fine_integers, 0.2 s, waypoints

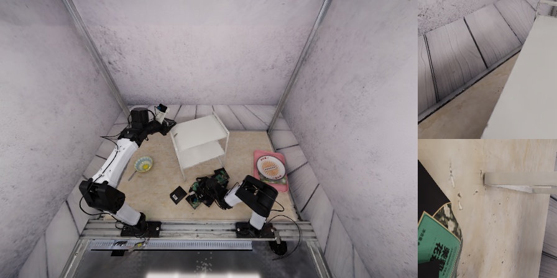R 247 6 46, 59 65 -47, 43 24 87, 50. L 450 143 372, 69 -63 -35, -68 -74 0, 12. Camera -129 -63 893, 66 1 -75, 1 -100 0
24703,608,4617,10728,22279,14148,5018,45029,14311,37197,21325,-8307,14751,1222

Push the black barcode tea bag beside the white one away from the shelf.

26205,-1119,7376,11262,20677,14628,5020,44552,14473,34255,22053,-8078,13547,1208
